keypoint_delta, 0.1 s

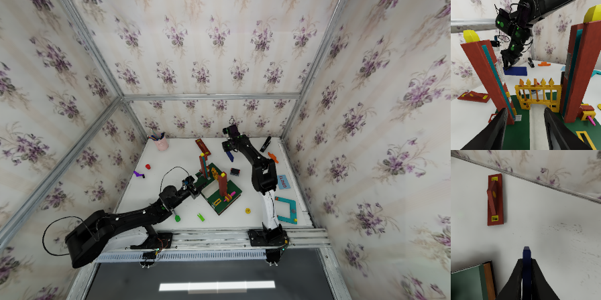R 6 745 658, -32 80 51, 90 9 43, 9. L -128 697 379, 71 9 70, 69 15 -71, 49. Camera 883, 0 76 65, 100 0 0

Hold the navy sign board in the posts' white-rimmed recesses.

R485472442510509492494508483 L500500500503500497497499503
